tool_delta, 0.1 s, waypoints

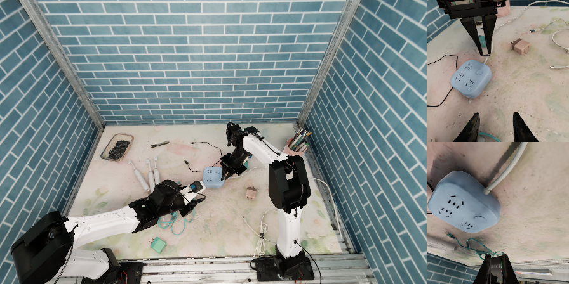R 52 787 472, -37 91 -16, 70 16 -70, 13. L -57 761 370, 69 52 50, 49 18 -85, 38. Camera 881, 0 76 65, 100 0 0

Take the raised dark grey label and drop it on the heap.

R438499505508492515487 L521497525511505494499
